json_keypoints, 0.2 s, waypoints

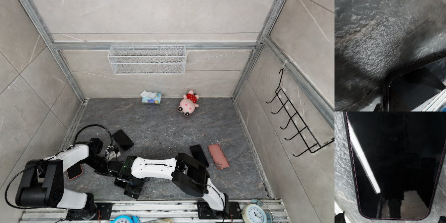R 107 82 35, 0 -1 -100, 94 -33 0, 86. L 164 217 28, -18 -50 -84, -26 -80 54, 13. Camera -117 -57 888, 64 -1 -77, -1 -100 0
{"right": {"points": [107.2, 82.4, 154.5, 56.5, 99.3, 34.7, 156.7, 64.2, 34.4]}, "left": {"points": [185.7, 277.4, 129.0, 159.6, 203.8, 36.4, 168.2, 230.1, 18.9]}}

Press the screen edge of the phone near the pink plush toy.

{"right": {"points": [109.1, 82.0, 146.3, 57.8, 98.4, 26.5, 159.0, 63.5, 26.2]}, "left": {"points": [185.7, 277.4, 129.0, 159.7, 204.0, 36.3, 168.1, 229.9, 19.0]}}
